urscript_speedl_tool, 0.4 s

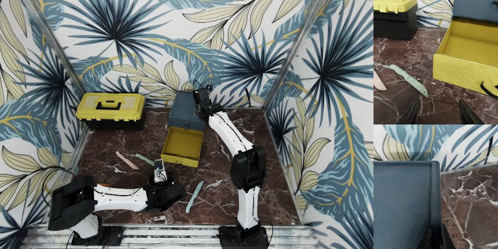R 104 683 628, 15 66 73, 98 0 -20, 11. L -104 799 352, -7 39 92, 99 -6 10, 51. Camera 920, 1 79 61, 100 -1 0

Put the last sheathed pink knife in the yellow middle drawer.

speedl(in_tool([0.000, 0.000, 0.000, 0.00, 0.00, 0.00]), a=5) # right
rq_move(255) # right
speedl(in_tool([0.034, -0.157, 0.114, 0.77, -0.47, -0.51]), a=5) # left
rq_move(131) # left
